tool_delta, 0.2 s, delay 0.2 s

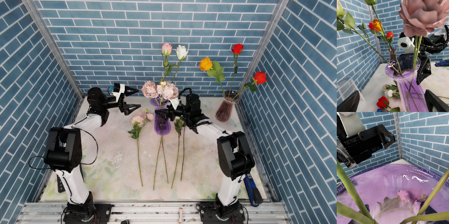R -32 650 569, -93 15 35, 37 16 91, 69. L -146 594 581, 98 -5 19, 19 14 -97, 91. Camera 900, 1 77 64, 100 -2 0

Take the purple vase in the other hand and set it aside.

R533488459484509491459 L481493503497495488501
